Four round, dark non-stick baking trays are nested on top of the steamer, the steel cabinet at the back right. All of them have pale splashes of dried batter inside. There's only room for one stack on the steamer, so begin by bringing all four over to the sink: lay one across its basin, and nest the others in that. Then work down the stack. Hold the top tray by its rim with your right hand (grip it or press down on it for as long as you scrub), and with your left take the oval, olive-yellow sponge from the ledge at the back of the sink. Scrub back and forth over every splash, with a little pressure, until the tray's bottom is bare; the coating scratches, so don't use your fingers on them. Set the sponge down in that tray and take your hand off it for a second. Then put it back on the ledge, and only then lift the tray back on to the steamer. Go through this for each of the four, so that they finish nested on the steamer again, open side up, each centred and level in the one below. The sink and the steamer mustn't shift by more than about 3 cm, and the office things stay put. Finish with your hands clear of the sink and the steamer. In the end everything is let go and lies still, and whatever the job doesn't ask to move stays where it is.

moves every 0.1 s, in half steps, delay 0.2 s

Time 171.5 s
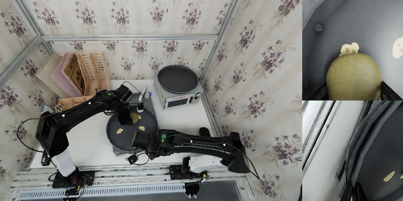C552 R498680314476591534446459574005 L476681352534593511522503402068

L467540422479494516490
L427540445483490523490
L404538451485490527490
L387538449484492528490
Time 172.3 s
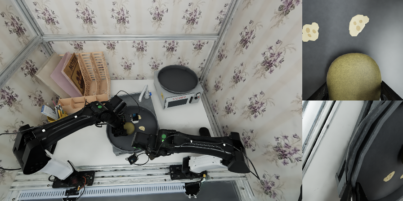C552 R498680314476591534446459574005 L466680338535593510522502402068

L524540522492498503490
L545538538495496504490
L562538553498496507490
L553536552499494508490
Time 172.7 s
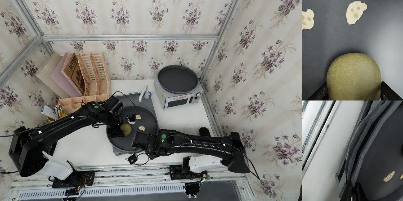C552 R498680314476591534446459574005 L467681337535593507521499402068

L504534528497494515490
L451532502491492525490
L431530493489492529490
L407530478488494527490
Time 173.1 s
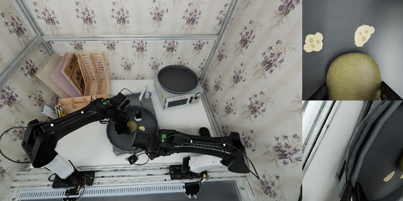C552 R498680314476591534446459574005 L473681342535593507520499402068

L385528470491494525490
L395530470490494523490
L455532474489496516490
L509534483491498507490
